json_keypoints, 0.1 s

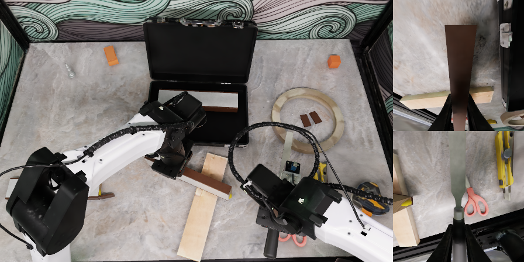R 151 -179 96, 16 -8 -98, -27 -96 4, 20. L 278 52 64, -4 -10 -99, 90 -44 1, 22. Camera -1 7 840, 45 0 -89, 0 -100 0
{"right": {"points": [132.2, -169.2, 213.7, 156.8, -160.0, 94.9, 146.1, -198.3, 96.4]}, "left": {"points": [282.7, 64.5, 183.7, 296.6, 42.7, 64.7, 259.0, 61.2, 64.3]}}

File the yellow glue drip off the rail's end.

{"right": {"points": [106.2, -137.9, 220.5, 131.5, -143.1, 102.9, 123.8, -161.5, 103.8]}, "left": {"points": [282.8, 64.6, 180.9, 287.0, 49.4, 61.5, 269.0, 58.2, 61.5]}}
